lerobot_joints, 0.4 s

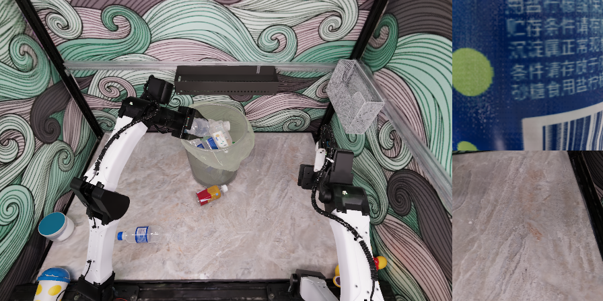R joints -8 59 64 -47 -1 -1, 298 -348 278, 75 -10 -66, -13 -99 0, 68. L joints -22 128 149 -70 36 -92, 446 6 330, 27 -75 -60, 70 -27 66, 58. Camera -128 -64 881, 65 -1 -76, -1 -100 1
{"right_j1.pos": -8.3, "right_j2.pos": 59.0, "right_j3.pos": 64.3, "right_j4.pos": -47.2, "right_j5.pos": -0.5, "right_j6.pos": -0.9, "right_grip.pos": 73, "left_j1.pos": -22.0, "left_j2.pos": 128.0, "left_j3.pos": 149.5, "left_j4.pos": -69.6, "left_j5.pos": 35.8, "left_j6.pos": -91.9, "left_grip.pos": 61}

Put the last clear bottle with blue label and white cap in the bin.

{"right_j1.pos": -8.3, "right_j2.pos": 59.0, "right_j3.pos": 64.3, "right_j4.pos": -47.2, "right_j5.pos": -0.5, "right_j6.pos": -0.9, "right_grip.pos": 73, "left_j1.pos": -22.8, "left_j2.pos": 128.3, "left_j3.pos": 149.3, "left_j4.pos": -68.0, "left_j5.pos": 34.4, "left_j6.pos": -97.3, "left_grip.pos": 18}
